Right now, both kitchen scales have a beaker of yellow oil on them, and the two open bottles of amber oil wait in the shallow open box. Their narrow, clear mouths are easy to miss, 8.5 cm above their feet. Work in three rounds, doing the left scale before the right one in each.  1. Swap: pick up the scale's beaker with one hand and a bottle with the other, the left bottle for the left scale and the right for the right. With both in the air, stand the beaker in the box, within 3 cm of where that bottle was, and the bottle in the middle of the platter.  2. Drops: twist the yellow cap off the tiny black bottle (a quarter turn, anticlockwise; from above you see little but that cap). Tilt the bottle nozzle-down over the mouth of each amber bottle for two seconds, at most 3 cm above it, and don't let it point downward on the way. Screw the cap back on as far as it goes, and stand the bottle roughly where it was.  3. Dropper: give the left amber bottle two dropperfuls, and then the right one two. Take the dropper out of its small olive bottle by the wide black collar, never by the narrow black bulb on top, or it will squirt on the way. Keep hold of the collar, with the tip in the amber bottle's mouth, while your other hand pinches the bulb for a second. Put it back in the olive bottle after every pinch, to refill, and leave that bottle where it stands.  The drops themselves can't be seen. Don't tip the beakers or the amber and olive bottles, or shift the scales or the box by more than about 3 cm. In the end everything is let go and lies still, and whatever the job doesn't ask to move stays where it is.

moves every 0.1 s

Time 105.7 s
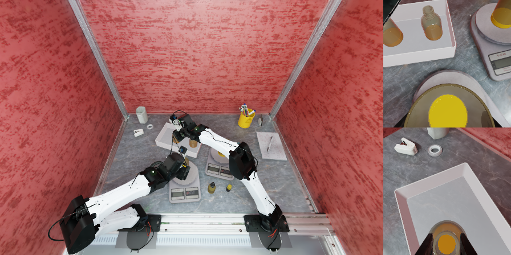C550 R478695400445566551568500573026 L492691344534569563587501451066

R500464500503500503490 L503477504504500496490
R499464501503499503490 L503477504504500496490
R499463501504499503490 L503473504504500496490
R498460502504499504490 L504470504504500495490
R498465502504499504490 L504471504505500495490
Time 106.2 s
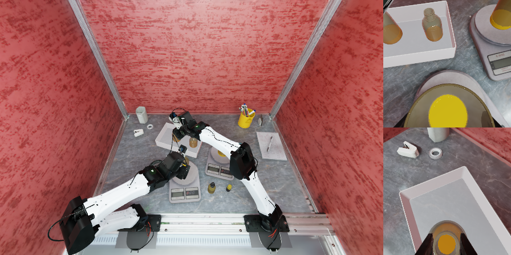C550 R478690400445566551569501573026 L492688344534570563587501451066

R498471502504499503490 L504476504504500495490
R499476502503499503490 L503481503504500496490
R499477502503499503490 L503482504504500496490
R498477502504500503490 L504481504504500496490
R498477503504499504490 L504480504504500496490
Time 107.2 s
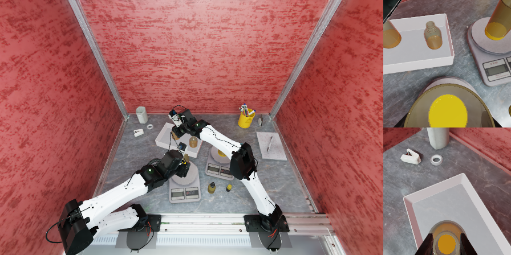C550 R478686400444565552569500573026 L493683345536566565587500452066

R500491500
R500491500
R500491500
R500493500
R500495500
hold
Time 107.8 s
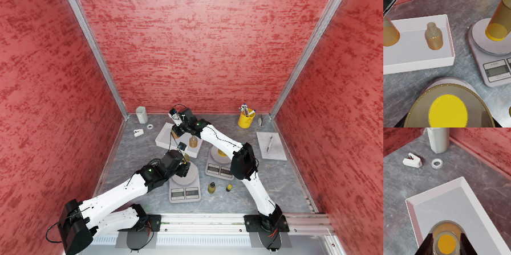C550 R478683400443563553568500573026 L493683345536566566588500452066

R500503500
R500504500
R500504500
R500504500
R500504500
R500504500
R500504500
R500504500
R500504500
R512501491 L492500512
R524499482499499500490 L484499523
R533495473 L478498533500499500490
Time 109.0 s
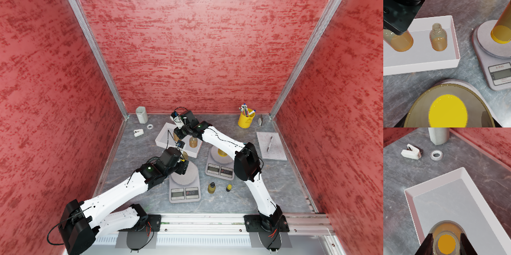C550 R482687395446567551568500573026 L489683350534566567589500455066

R524483481502498502490 L485498525
R521476483504498505490 L489497524501504500490
R521479481504497505490 L488497526501505499490
R528490472501497502490 L484497533501503499490
R519494479500497502490 L489497524501503499490
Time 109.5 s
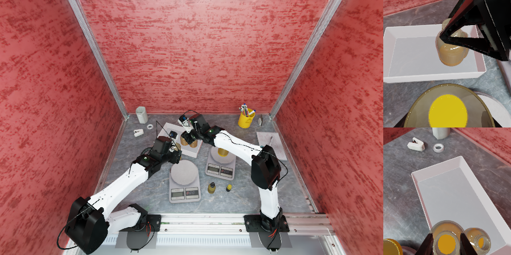C550 R493681385444565551567499574026 L481683362530566568592500460066

R513494476500497502490 L495497524501505499490
R510497470501496503490 L495496529501505499490
R512501463499496501490 L493497535501504499490
R505502458499496501490 L493497539502502499490
R495501456500495502490 L499497538502503499490
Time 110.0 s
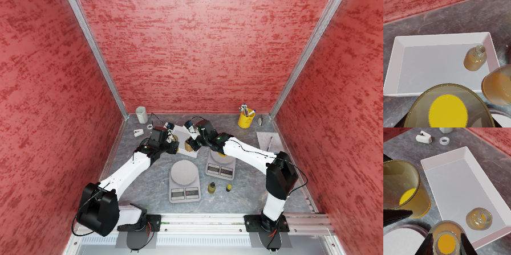C550 R498680373441564549564499577026 L477683375529567569592500461066

R493505456500496502490 L502497538502503498490
R492510457 L503498538502503498490
R491511461499500502490 L503499537502502498490
R489511462 L504500537
R492508474 L503499526
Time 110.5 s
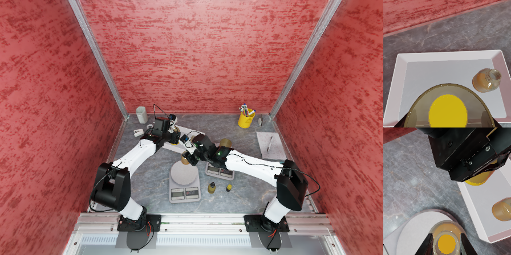C550 R494683354437564544558500582026 L478683391529566570592500462066

R493510476499503502490 L502507526501502499490
R494514475499503502490 L502515527501501499490
R497520480499503501490 L502528523
R498522486 L500534515
R499518496500504501490 L498531507
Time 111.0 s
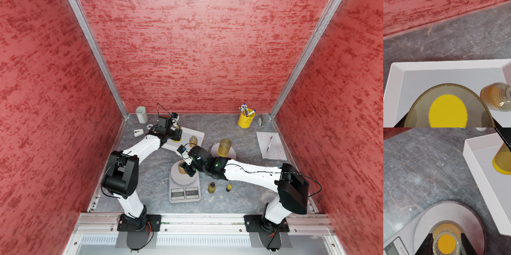C550 R491688345436564543557501582026 L480690400529565570593500462066

R500515501500504501490 L497529503
R500515503500504501490 L497529500
R500516502 L497526499
R501518501 L497523498
R501519501498502499490 L497520497
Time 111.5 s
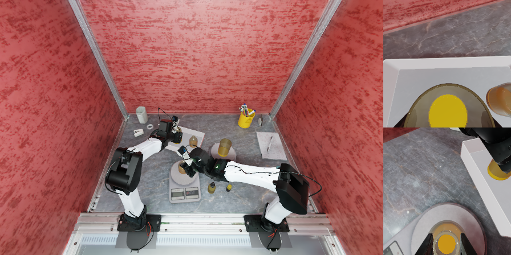C550 R491689345436561546558501581026 L480697401529564571593500462066

R501519500498502498490 L497519497
R501520500498502498490 L497520496
R501521500498502497490 L496521495
R502523500497502497490 L496522494497502500490
R501522500497502497490 L496519494497502500490
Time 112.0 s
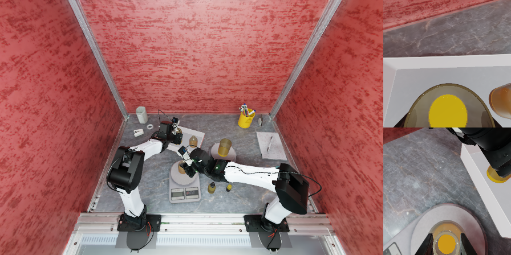C550 R491690346435560546558501581026 L480701402529563572593500462066

R502522500497502497490 L496516495497502500490
R502521500497502497490 L496514494498502500490
R502521499497502497490 L496513494497502500490
R502520499497502497490 L496514493497502500490
R502520500497502497490 L496514493497502500490
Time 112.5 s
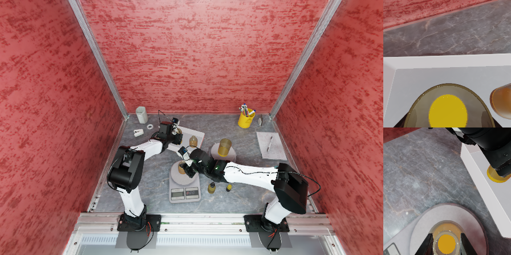C550 R491692346435561546559501581026 L480702401529563572593500462066

R502518499497502497490 L496513494497502500490
R501511499498501498490 L499508496
R500503500 L501502499
L501502498
L500502498
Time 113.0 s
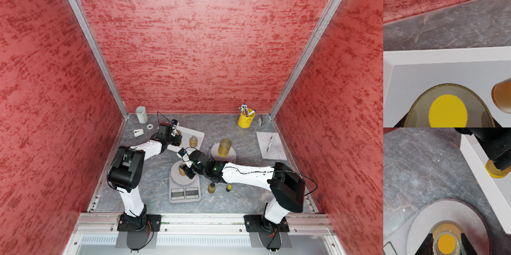C550 R491695345437563546560501580026 L479704401531564570592499461066

L500502499
L500502499
L500502499
L500502499
L500502499
L500502499
L500502499
R501501500500500499525 L500502499499499500524
R501501500500500499525 L500502499499499500524
R507484495500500499518 L497485491499500500518
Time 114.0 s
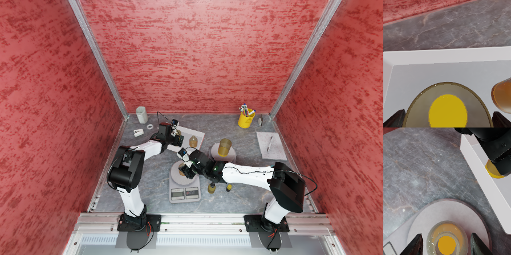C550 R491695345437563546560501580050 L479704400531564570592499460089

R514466490 L493468484
R527459493500502499500 L493457479
R535453498501503501500 L493449480
R535463502501504501500 L494459484
R541480507499505498540 L499472489499501501463
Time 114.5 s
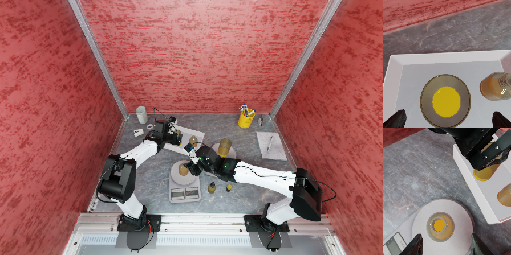C550 R499682345437561549562502578059 L478692395531564570592499460081

R545494508497504496540 L503479492498502501463
R550499508497504495521 L507478494499504501480
R541501502497502496500 L507478495500503501500
R538500500498501497500 L508477496501504500500
R539499501498501497500 L510477495502504500500
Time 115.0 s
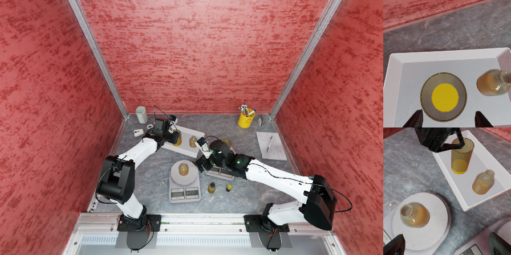C550 R515680351443562554569501572089 L478690394531567567591498459052

R546499504497502497500 L513475495502505500500
R537498501497501498500 L512476496502505500500
R535499501497500498500 L514476497502505500500
R537502501497501497500 L515479496502505501500
R542504504497502497500 L518481495502506501500
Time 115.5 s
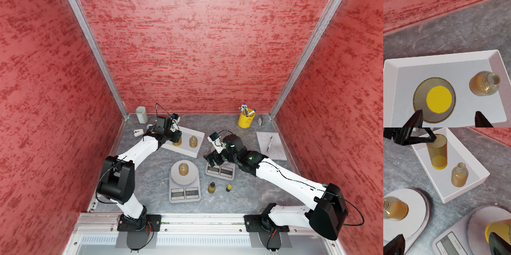C550 R530678357449563558575500566089 L482686393534567566589498455052

R543504507497503497500 L522486495501506501500
R541504508497503498500 L524491495501506501500
R533505506497502498500 L522493496501505501500
R529507506497503498500 L524501497500505501500
R525508506497502499500 L525503498500505501500
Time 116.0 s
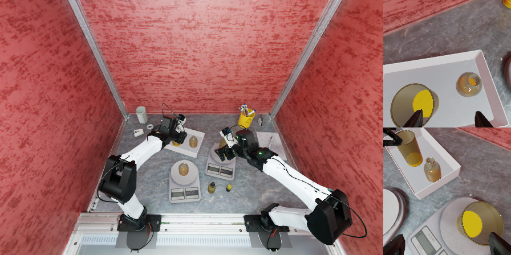C550 R545678364456565563582499558089 L490686391539568562586498448052

R523509507497503499500 L525503499500504501500
R516509503497501499500 L519497501502503501500
R511510502496500499500 L516493503503502500500
R509509502497500499500 L514492505504501500500
R510508503497501499500 L514493505503501500500
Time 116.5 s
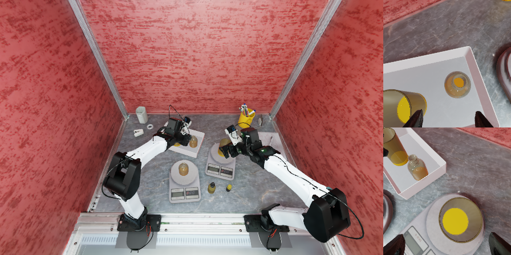C550 R551680368461566564585499553089 L497690389541570559583498444052

R509505503 L514494504503501500500
R508503503499500500500 L512493504
R507502503 L511492504503500500500
R506500503499500501500 L511492504503500500500
R505500503 L511493504
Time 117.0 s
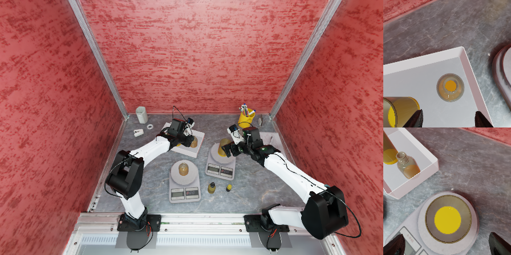C550 R555682370464568564587499549089 L501692389542570557581499442052

R503500502 L509493504
R501497501 L507491504503499499500
R499496500 L504490505503499499500
R498495499 L503490505503499499500
R498495499 L503491504
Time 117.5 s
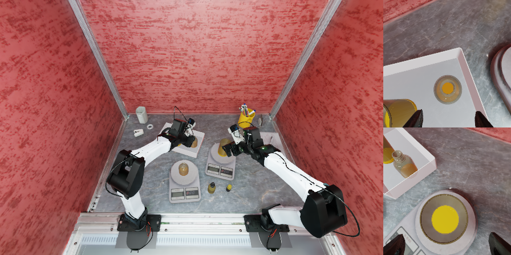C550 R556683371465569564587500549089 L502692389543570557581499441052

R498495499 L503491504
R499495499 L503492504
R499495499 L502493503
R499495500 L501496502
R499496500
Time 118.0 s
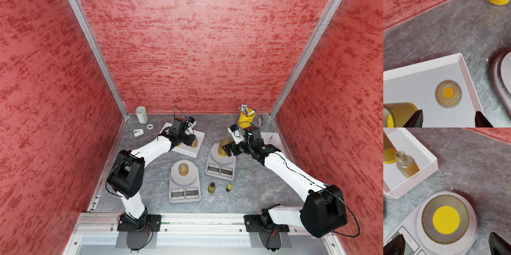C550 R556683371463568563586500551089 L502690390543568559581500442052

R500497500
hold
hold
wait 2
R496510504 L504511504
R493519508 L507519509
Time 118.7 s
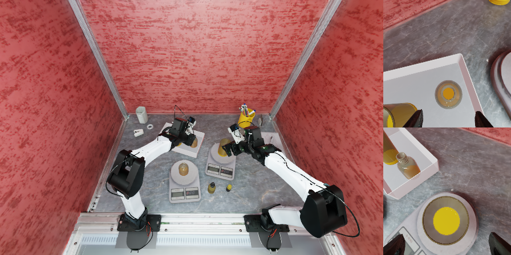C550 R556682372462567564586500551089 L503691391543568559581500442052

R491525511 L508525511
R494526508 L506518509
R494525506 L505511508
R494522506 L505507508
R494522506 L505509508
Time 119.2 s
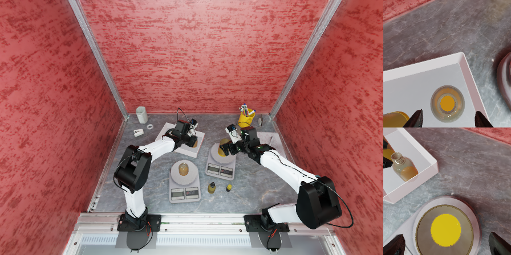C550 R553688375461567564586500552089 L505698394543569559581499442052

R495523504 L504511507
R497522503 L503509507
R497520503 L503507506
R497520503 L503506506
R497521502 L503507506
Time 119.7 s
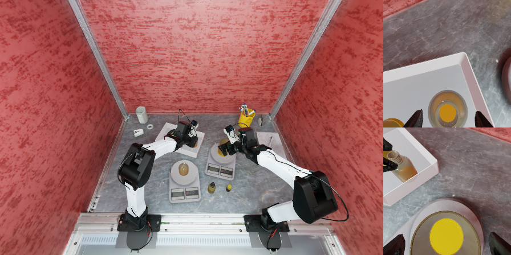C550 R552691377461566564585500552089 L506702396543569559581499442052

R498519501498502499500 L503505505
R499517499498502499500 L502503503
R500515498498502499500 L501501502
R500515498498502499500
R500515497497502499500
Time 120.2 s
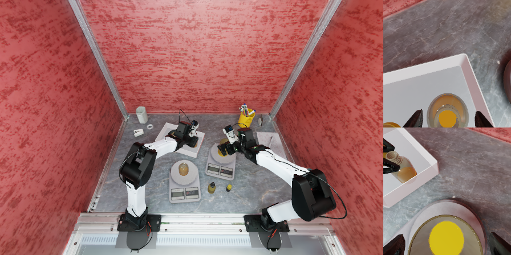C550 R551692378460566564585500552089 L507703396543568559581499442052

R500515497497502499500
R501513497497502499500
R501508499
R501502500
hold
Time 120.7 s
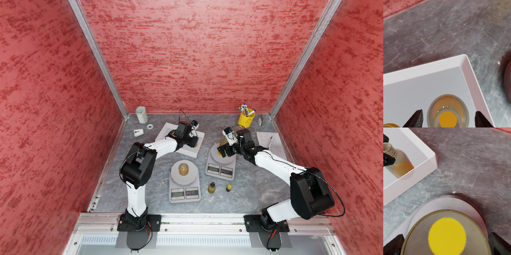C550 R552696377462568563586501551089 L507703397543568559581500442052

hold
hold
hold
R499500500500500500463 L499501500499500500460
R499500500500500500463 L500501500499500500460
R500500500500500500480 L500501500500500500478
